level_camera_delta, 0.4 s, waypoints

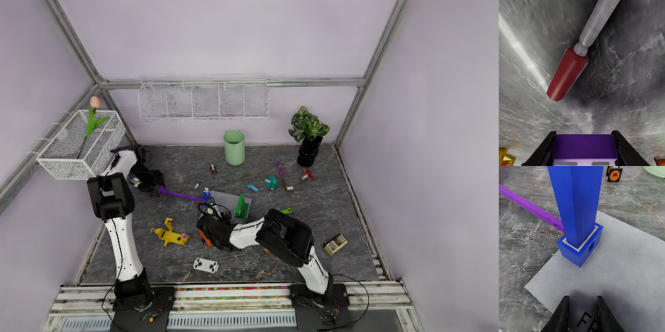R -150 851 414, -30 58 75, 93 1 37, 29. L -418 844 542, 29 95 -8, 24 1 97, 50. Camera 878, 0 77 63, 100 0 0

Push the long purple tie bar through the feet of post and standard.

R504516500498501496499 L495499495499497499489
